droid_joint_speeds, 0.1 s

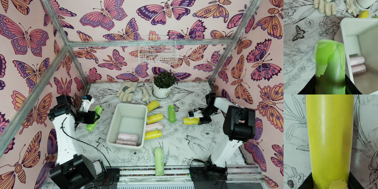R joints -12 110 73 -55 -10 -103, 331 -341 26, 0 20 -98, 100 1 0, 44. L joints 27 73 74 -74 31 35, 263 341 221, 45 -36 -81, -29 -92 25, 41. Camera -118 72 883, 63 0 -77, -1 -100 -1

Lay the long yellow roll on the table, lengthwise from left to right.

[0.01, -0.01, -0.01, 0.00, 0.00, 0.01, 0.78, 0.00, 0.00, 0.00, 0.00, 0.00, 0.00, 0.78]
